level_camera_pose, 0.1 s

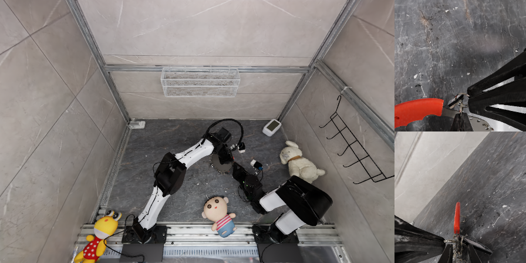R 228 804 414, -21 23 95, 63 78 -5, 15. L 200 789 435, 60 80 -3, 10 -12 -99, 2. Camera 905, 1 78 63, 100 -1 0
R557701354479523595563578495015 L550697359560580497510488401002

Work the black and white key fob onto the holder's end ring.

R557701354479522595563578496008 L550697359560580497510488401000
